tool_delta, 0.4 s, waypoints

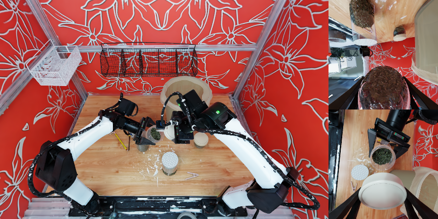R 36 555 357, -46 83 31, -5 -38 92, 78. L -47 637 380, 88 43 -17, 24 -12 96, 79. Camera 865, 0 76 65, 100 1 0

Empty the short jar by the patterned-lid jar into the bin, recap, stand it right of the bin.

R474471487508501469481 L500500500500500500479
